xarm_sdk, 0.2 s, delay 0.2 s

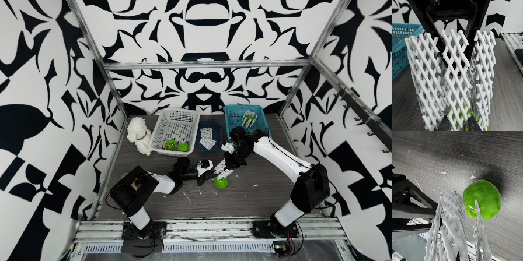R 238 -84 157, -14 44 -89, 18 -87 -46, 0. L 229 -31 126, 13 -97 -20, -99 -13 1, 14. Camera -127 63 907, 63 0 -78, -1 -100 0
right.set_servo_cartesian([237.7, -83.6, 157.3, -152.7, 2.7, 12.8])
right.set_gripper_position(0)
left.set_servo_cartesian([228.8, -30.7, 125.5, 177.3, -78.4, -79.7])
left.set_gripper_position(131)

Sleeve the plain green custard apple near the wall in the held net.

right.set_servo_cartesian([238.7, -81.0, 151.4, -152.6, 2.8, 12.9])
left.set_servo_cartesian([229.8, -31.4, 127.5, 179.2, -78.8, -81.6])
left.set_gripper_position(83)
